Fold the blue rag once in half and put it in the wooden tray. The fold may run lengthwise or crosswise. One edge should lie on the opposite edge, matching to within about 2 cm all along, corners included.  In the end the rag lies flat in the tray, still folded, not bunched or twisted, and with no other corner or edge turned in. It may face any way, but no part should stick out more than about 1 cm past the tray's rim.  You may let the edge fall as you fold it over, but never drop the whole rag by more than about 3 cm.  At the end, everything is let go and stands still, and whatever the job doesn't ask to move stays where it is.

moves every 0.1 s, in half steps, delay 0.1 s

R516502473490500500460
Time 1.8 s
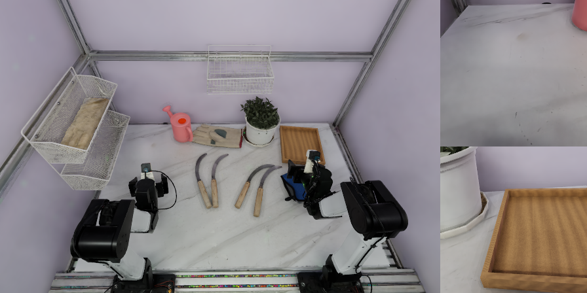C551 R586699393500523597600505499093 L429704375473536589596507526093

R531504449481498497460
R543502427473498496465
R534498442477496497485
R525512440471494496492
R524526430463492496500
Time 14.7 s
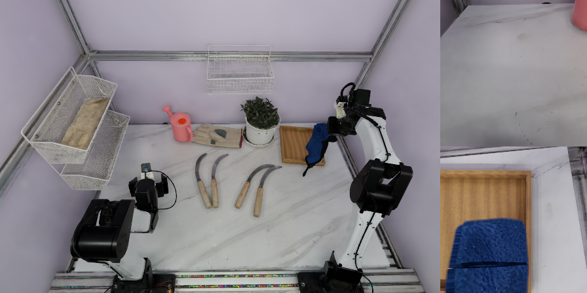C551 R617676417505581558600500491009 L429704375473536589596507526093

R509404586540504494492
R507412574538504494492
R508412568538504494492
R508410566540502494492
R508408568540502496492
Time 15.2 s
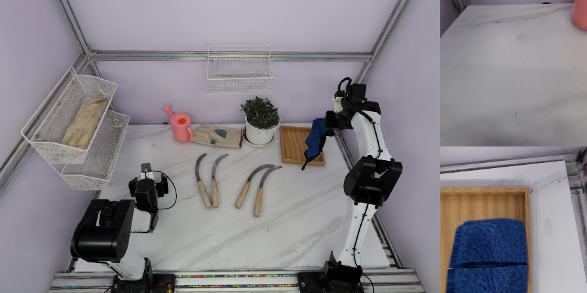C551 R617677424507581558599499490009 L429704375473536589596507526093

R508408568540502496492
R508408568540502496492
R507408558540502494492
R506408552540502494492
R505406548540502494492
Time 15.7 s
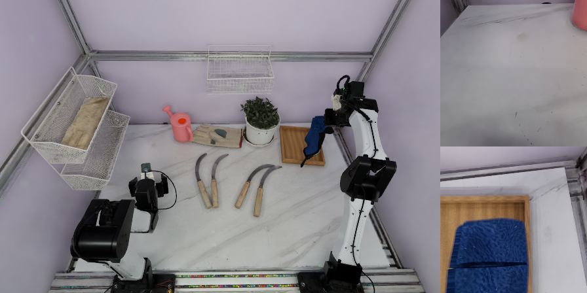C551 R617677427507581558599499489009 L429704375473536589596507526093

R508406549540500496492
R508406549540500496492
R508404549540500496492
R507412547538500496492
R507430544534500497492
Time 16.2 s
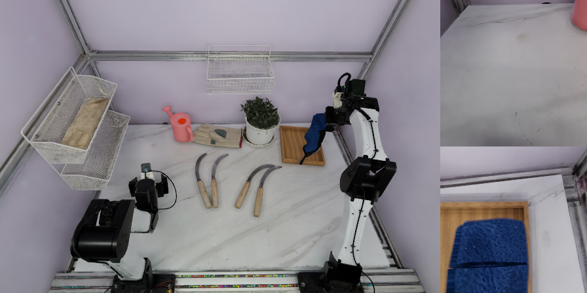C551 R617672428509578562599498489009 L429704375473536589596507526093

R505448536528500498492
R504458528522500499492
R503466520516500498492
R502472512512498498492
R501478506508500499492
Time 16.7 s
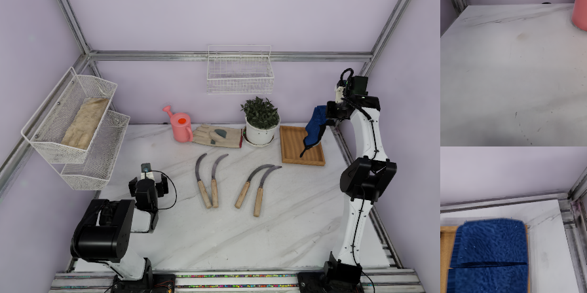C551 R618668433509572569599499488009 L429704375473536589596507526093

R500480502506500499492
R500484498
R499488496
R500492498
hold
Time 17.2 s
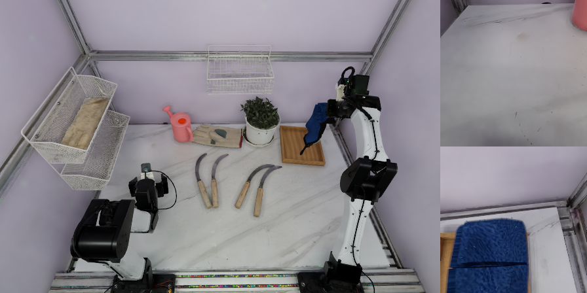C551 R618665433509570571599499489009 L429704375473536589596507526093

hold
hold
R510524500
R521544503500498500492
R527564504500496500492
R534568509502494498492
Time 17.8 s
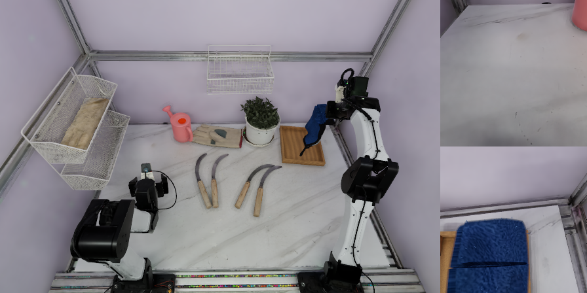C551 R618671433508571570599500489009 L429704375473536589596507526093

R530570514504496497492
R519572515506496497492
R506554515508496497492
R472532514508494497492
R444514515507496495492
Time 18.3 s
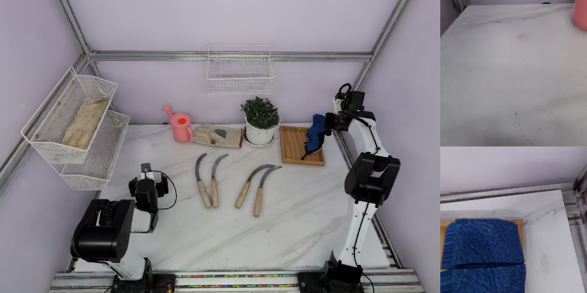C551 R622685434507572569599500489009 L429704375473536589596507526093

R451506509503498495492
R431502511
R429502509
R440506503
R434520502
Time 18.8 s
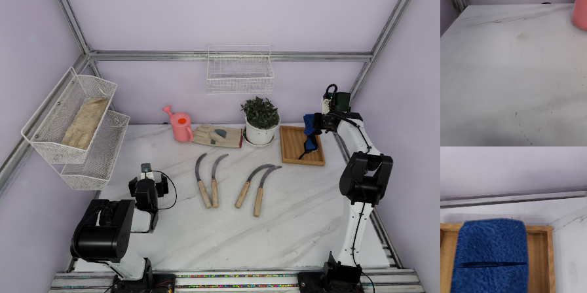C551 R607685436505570571600500493009 L429704375473536589596507526093

R432532502
R449534500498506498492
R450544502500506498492
R452552503500506498492
R464546501499508496492
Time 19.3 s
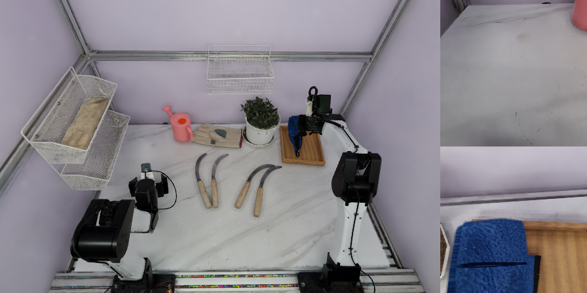C551 R594690437504570571600500494009 L429704375473536589596507526093

R462552504501506496492
R464564505501506496492
R476582504497506496492
R486588502497506496492
R518586501497506496492
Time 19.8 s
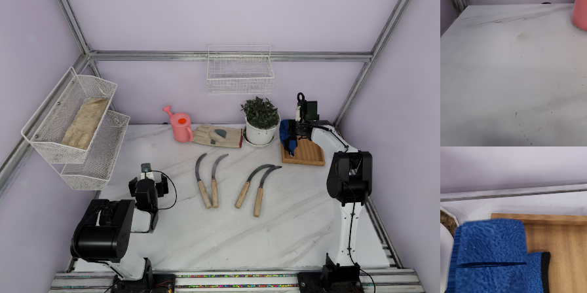C551 R586695437505568573600500493009 L429704375473536589596507526093

R546590497493506497492
R574580495491504495492
R592568494491504495492
R586566491491502495492
R567570488489498496492
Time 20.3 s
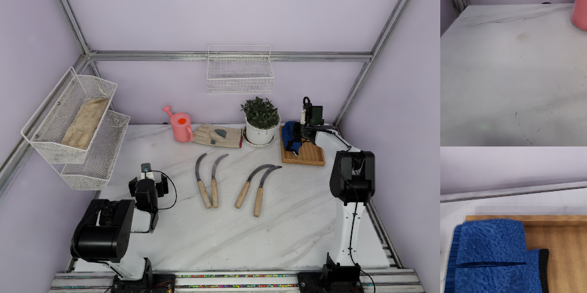C551 R599699437509567574599500488009 L429704375473536589596507526093

R545574489490494498492
R537572490490494498492
R529572490490494498492
R525574488488496498492
R523576488488496498492
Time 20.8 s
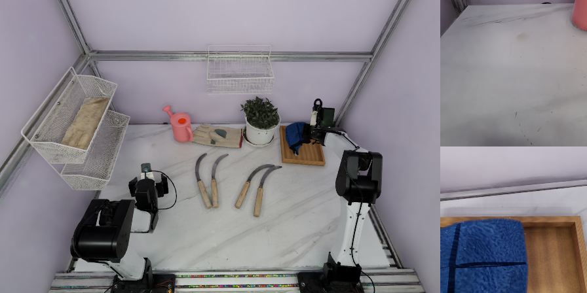C551 R606700437508566575599500489009 L429704375473536589596507526093

R519578489488496498492
R519580489488496500492
R520580487488498500492
R520580487488498500491
R520578487488498498491
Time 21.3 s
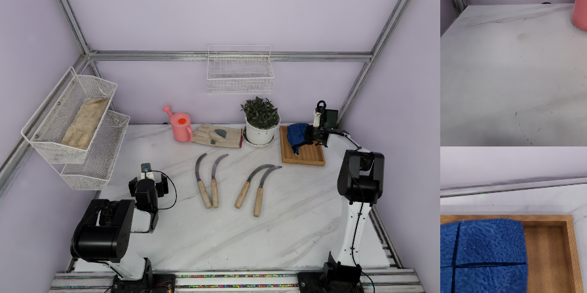C551 R609702437508566575599500490009 L429704375473536589596507526093

R515574490488498498492
R508572489486498498491
R506570489486498500491
R504568489486498500491
R504566489488498500492
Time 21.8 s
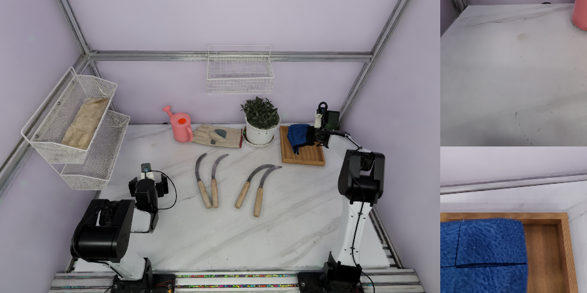C551 R610704437508566575600500490009 L429704375473536589596507526093

R506564489488498498491
R506556489488498500492
R504538489492500499491
R501516494
R499504496
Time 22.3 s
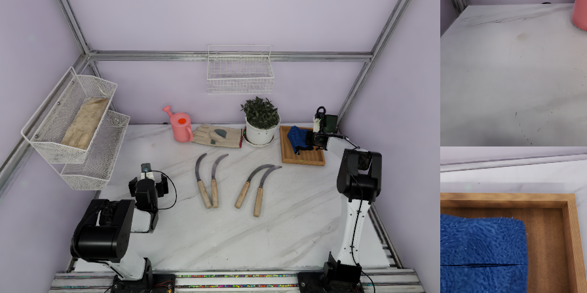C551 R611711435507570571600499491009 L429704375473536589596507526093

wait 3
R488500500
R480500499
R478498499
R480498501
R478496501
R478496501
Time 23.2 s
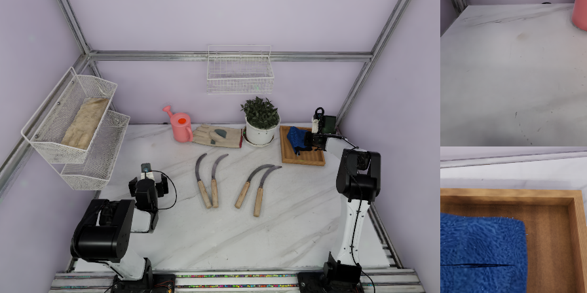C551 R609712435507570571600498492009 L429704375473536589596507526093

R476496500
R474496500
R480496499
R486496500
R494496499
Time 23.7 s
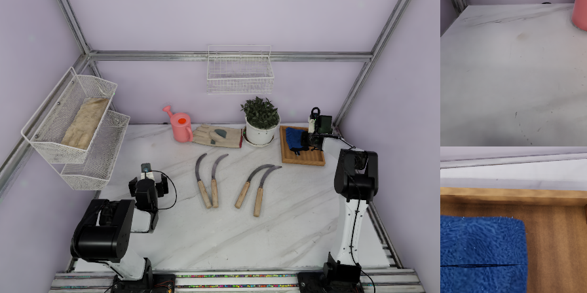C551 R605712436506570571600498493009 L429704375473536589596507526093

R496496499
R496496499
R496496499
R496494499
R496496499
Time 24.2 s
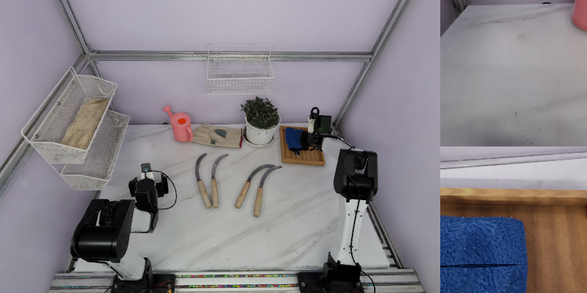C551 R605712436507570571600499491009 L429704375473536589596507526093

R498496498
R498496498
R500496498
R500496498
R500496498
R500496498
R500496498
R502456498
R506418497
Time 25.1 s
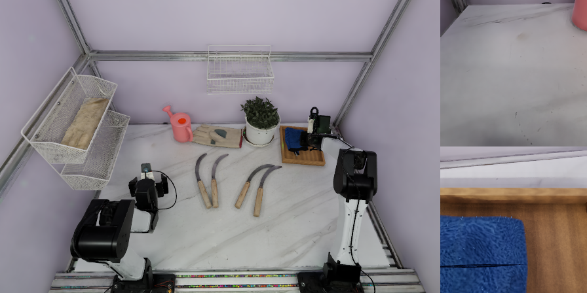C551 R605712435508570571600499490009 L429704375473536589596507526093

R512380498
R521352507506500499492
R531340505508500499492
R538346500508498499492
R547360491
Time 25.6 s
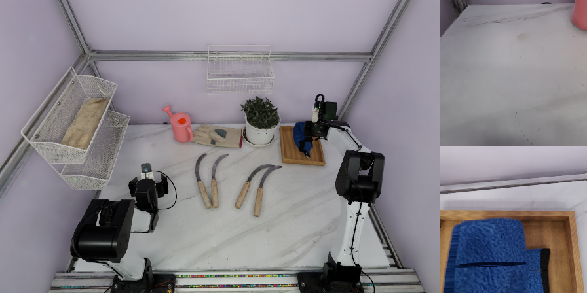C551 R607691436508571570600498490009 L429704375473536589596507526093

R551368486
R548372485
R548376485
R533432489496496501492
R517500491488496504491
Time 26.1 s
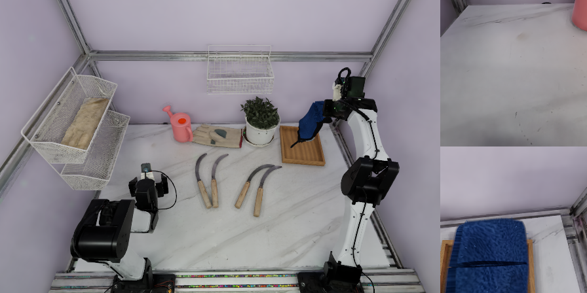C551 R617658435510564576599498489009 L429704375473536589596507526093

R505552493483494505491
R502556500484494504491
R501534508494494503491
R504520512
R504512514
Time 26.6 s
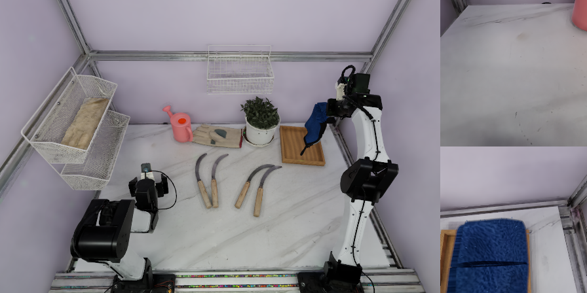C551 R616664432508571570600499491009 L429704375473536589596507526093

R508506511
R507500509
R505494507
R503490506
R499492504
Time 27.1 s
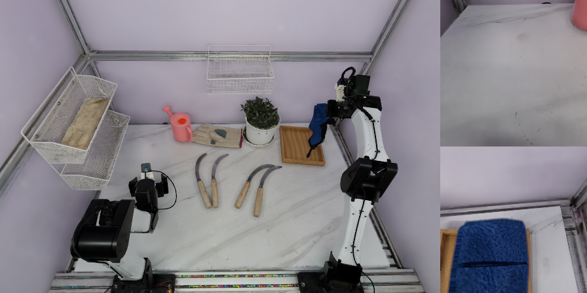C551 R617666433507570571600499491009 L429704375473536589596507526093

R498496500
hold
hold
hold
hold
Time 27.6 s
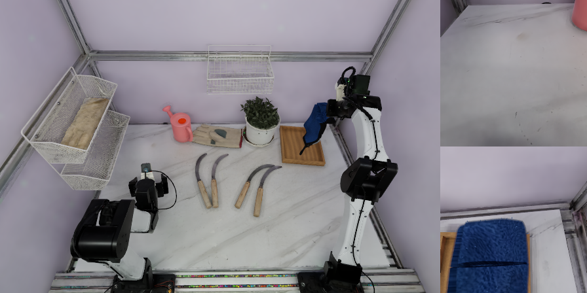C551 R617666434507570571600499491009 L429704375473536589596507526093

R498496498
R498496498
R498496498
R500496498
R500496498
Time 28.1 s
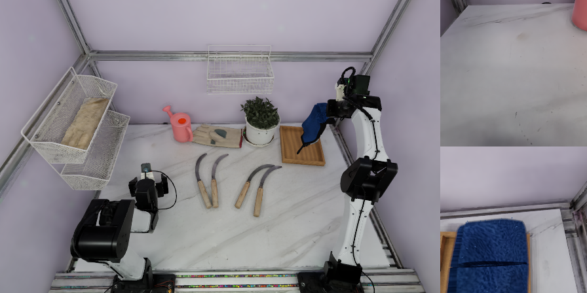C551 R617666434507570571600499491009 L429704375473536589596507526093

R500496498
R500496498
R500496498
R500496498
R500496498
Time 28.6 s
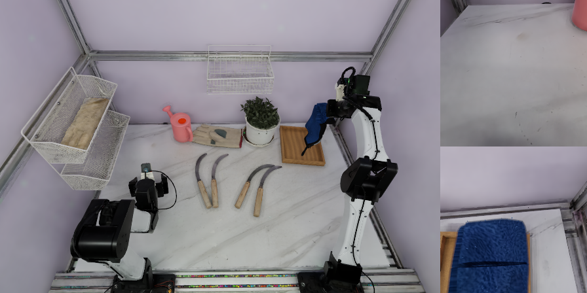C551 R617666434507570571600499491009 L429704375473536589596507526093

R500496498
R500496498
hold
R500496498
R510522500500502500491
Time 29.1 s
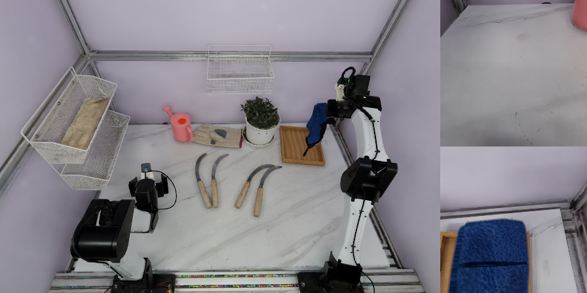C551 R617666434507570571600499491009 L429704375473536589596507526093

R520546501
R529562502502504498491
R538556510508504497491
R531548518514504496491
R522542523516502496492
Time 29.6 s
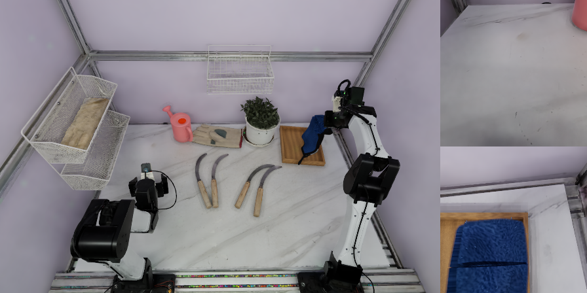C551 R621683431507575566599500489009 L429704375473536589596507526093

R511526521516500496491
R478504526516500496491
R447488526516500496491
R455476521514500496491
R434474520512500496491
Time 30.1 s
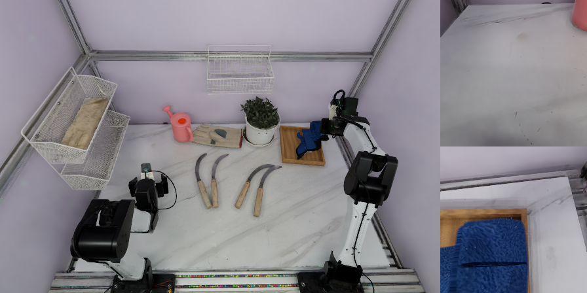C551 R616691433508573568599499490009 L429704375473536589596507526093

R432476518510502498491
R439482513508504499491
R433496512506504499491
R431506512506506499491
R447506512506508499492
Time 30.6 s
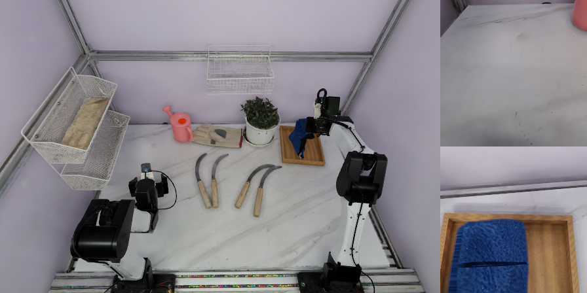C551 R601691435506572569600499492009 L429704375473536589596507526093

R447516512506508497491
R448528514506508497491
R463530512504506497491
R463534512504506499491
R468540513504506499491
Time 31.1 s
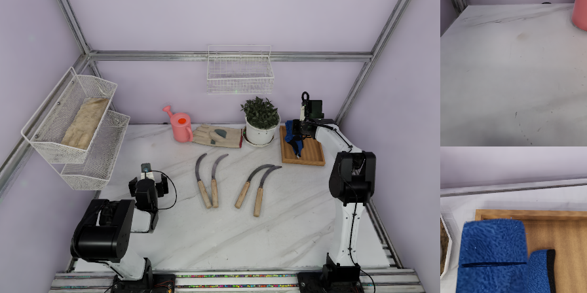C551 R590694436506570571600499492009 L429704375473536589596507526093

R477560512502506498491
R481574511
R513574508
R543572506
R571558501
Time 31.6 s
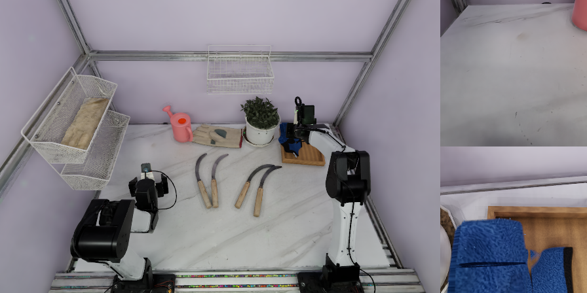C551 R587701436507569572600499491009 L429704375473536589596507526093

R589546503
R581540500
R564542498
R542542500
R535542501496494501491
